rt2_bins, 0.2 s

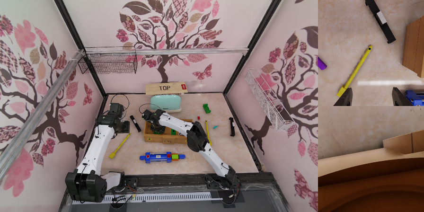R 338 67 43, 22 -9 -97, -25 -97 3, 36. L 271 287 192, 38 0 -93, 1 -100 0, 51. Camera -128 71 888, 64 -1 -77, -2 -100 -1

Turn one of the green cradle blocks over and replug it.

0 127 127 135 130 126 126 186 128 128 128 128 128 128 111
